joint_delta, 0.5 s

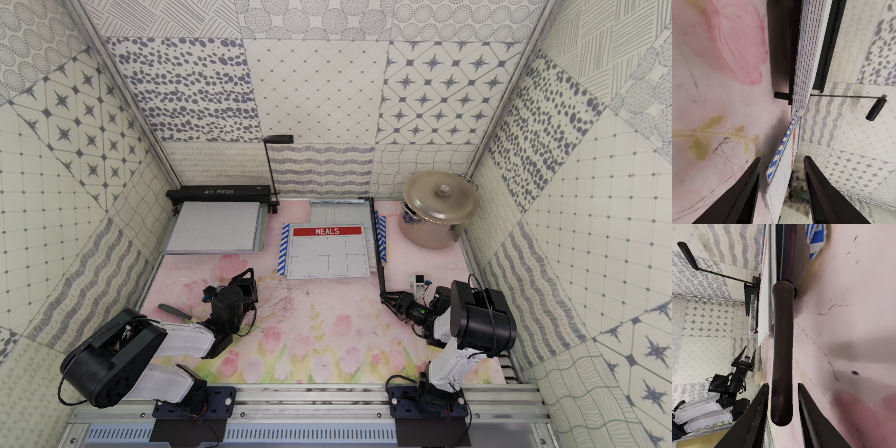R joints -16 99 11 50 -66 44, 273 -220 43, 56 79 -26, -1 -32 -95, 32. L joints -29 81 11 50 -25 -99, 322 205 85, 94 -5 -33, 33 0 94, 45. Camera -121 -52 888, 64 -1 -77, 0 -100 1

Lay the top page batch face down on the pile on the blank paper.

R500500500500500500499 L339581582521294447501
